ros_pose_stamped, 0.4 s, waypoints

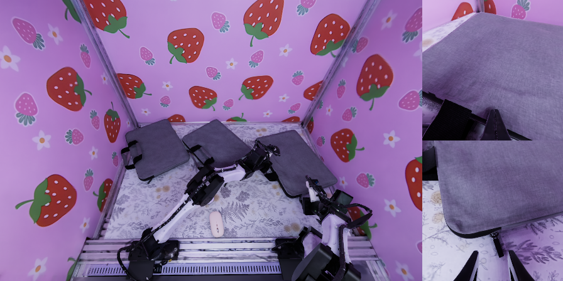R 190 -375 53, 65 3 -76, 4 -100 -1, 33. L 422 -252 48, 53 -71 -46, -80 -60 1, 0. Camera -123 63 879, 64 0 -77, -1 -100 -1
right_pose: {position: {x: 0.1902, y: -0.3755, z: 0.0530}, orientation: {x: -0.939, y: -0.019, z: -0.344, w: 0.011}}
right_gripper: {position: 0.0330}
left_pose: {position: {x: 0.4218, y: -0.2521, z: 0.0482}, orientation: {x: 0.766, y: -0.379, z: 0.464, w: 0.234}}
left_gripper: {position: 0.0000}

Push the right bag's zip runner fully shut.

right_pose: {position: {x: 0.1902, y: -0.3755, z: 0.0530}, orientation: {x: -0.938, y: -0.019, z: -0.347, w: 0.006}}
right_gripper: {position: 0.0341}
left_pose: {position: {x: 0.4231, y: -0.2601, z: 0.1110}, orientation: {x: 0.735, y: -0.367, z: 0.510, w: 0.256}}
